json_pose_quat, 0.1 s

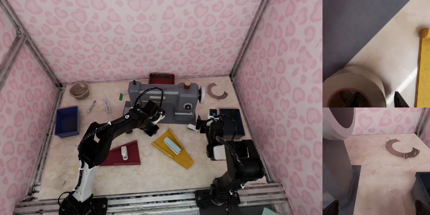R 381 -324 93, 94 -9 -33, -9 -100 2, 92. L 366 -20 24, 19 -23 -95, -77 -63 0, 42. Camera -137 -36 998, 55 -4 -83, -7 -100 0
{"right": {"position": [0.381, -0.324, 0.093], "rotation": [0.034, 0.813, -0.033, 0.580], "gripper": 0.092}, "left": {"position": [0.366, -0.020, 0.024], "rotation": [0.066, 0.893, -0.424, 0.137], "gripper": 0.042}}

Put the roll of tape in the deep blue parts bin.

{"left": {"position": [0.367, -0.022, 0.023], "rotation": [0.067, 0.894, -0.419, 0.143]}}
